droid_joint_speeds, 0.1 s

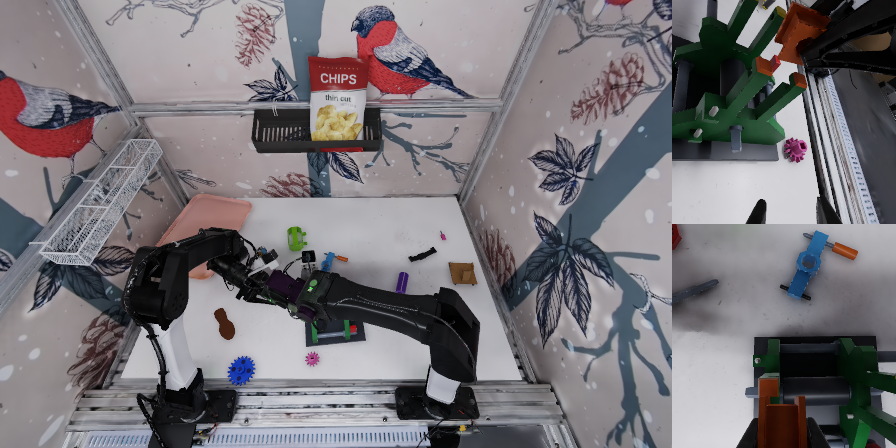R joints 66 98 83 -57 31 57, 227 4 169, 56 3 -83, 7 -100 1, 20. L joints -9 113 74 -84 62 86, 238 114 133, -41 -82 -40, -79 10 60, 28. Camera -127 -58 881, 64 0 -77, -1 -100 -1

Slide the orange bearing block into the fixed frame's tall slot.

[0.02, -0.03, -0.04, 0.04, 0.02, 0.00, 1.00, 0.00, 0.00, 0.00, 0.00, 0.00, 0.00, 0.72]
